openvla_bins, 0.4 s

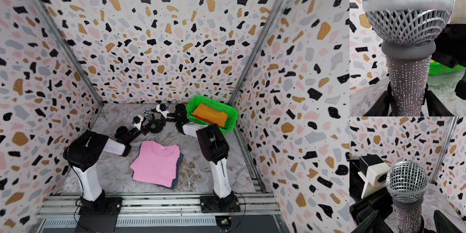R -140 -4 750, -100 -8 2, 8 -86 51, 69. L -167 22 794, 64 -64 41, 76 55 -33, 50. Camera 798, 1 -64 -77

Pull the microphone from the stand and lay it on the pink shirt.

118 127 129 128 128 128 193 128 128 128 128 128 128 22
